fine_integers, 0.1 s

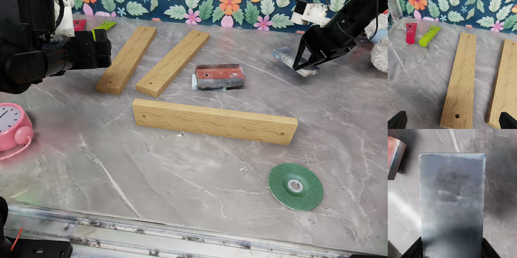R 436 -220 85, 22 33 -92, 55 -82 -16, 51. L 383 265 136, 91 0 -40, 3 -100 8, 92. Camera -104 28 419, 69 1 -73, 4 -100 2
43617,-21956,8456,-27349,-7875,-4508,5088,38318,26509,13619,25888,1084,16863,9246

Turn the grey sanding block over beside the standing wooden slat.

42053,-16210,13110,-24395,-4577,-4259,945,37849,21344,13628,24436,2039,12160,9245
